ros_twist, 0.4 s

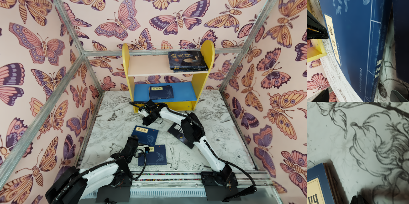R 373 152 14, -1 57 -83, 70 -58 -41, 0. L 227 209 38, 80 -8 -60, -58 17 -80, 69. Camera -126 66 883, 64 1 -77, -1 -100 -2

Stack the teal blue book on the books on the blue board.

right_twist: {linear: {x: -0.027, y: 0.006, z: 0.011}, angular: {x: 0.01, y: 0.00, z: 0.00}}
right_gripper: {position: 0.000}
left_twist: {linear: {x: 0.040, y: -0.012, z: -0.002}, angular: {x: 0.02, y: 0.02, z: 0.00}}
left_gripper: {position: 0.070}
